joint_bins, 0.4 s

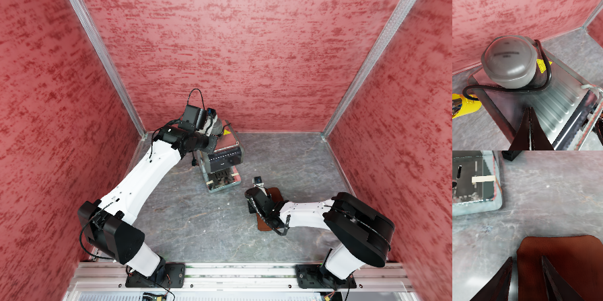R joints 48 99 39 6 26 28, 300 -82 23, 67 8 -74, 18 -98 6, 40. L joints -24 95 98 -49 1 0, 409 117 288, 62 -28 -73, -41 -91 0, 0. Camera -53 59 798, 64 0 -77, 0 -100 1

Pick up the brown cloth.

129 142 127 135 125 132 109 128 128 128 128 128 128 0
